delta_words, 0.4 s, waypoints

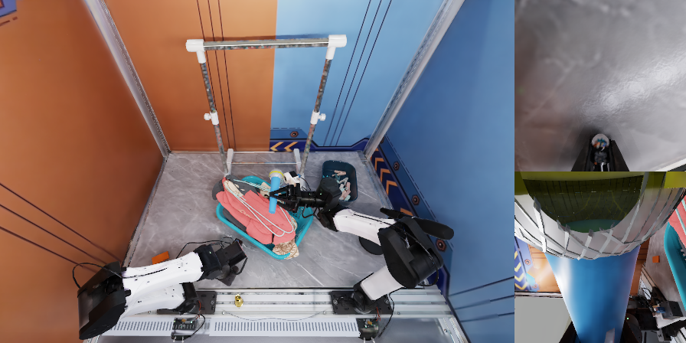R 53 623 408, -100 -2 5, -2 100 1, 28. L -117 862 226, 9 98 17, 87 1 -49, 17. Camera 878, 0 76 64, 100 0 0

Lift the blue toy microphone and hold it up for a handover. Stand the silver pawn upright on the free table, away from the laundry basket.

R right 0 close 28 L right 3 up 6 away 2 tipright 1 close 17
